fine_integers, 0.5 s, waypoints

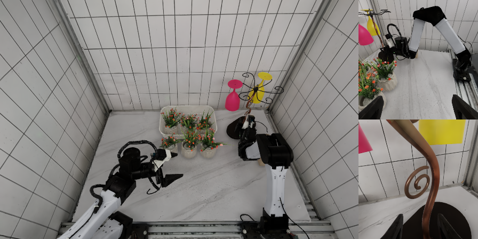R 562 -328 95, 98 -20 -3, -20 -98 -10, 45. L 192 72 261, 24 -95 -19, -97 -24 -1, 86. Camera -129 53 905, 66 1 -75, 0 -100 -2
56246,-32795,9476,21773,-3226,21422,4465,19207,7207,26095,15422,-12076,12813,8552

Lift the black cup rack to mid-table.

57423,-33302,8434,22135,-3046,21042,4400,19203,7209,26078,15425,-12074,12808,8631
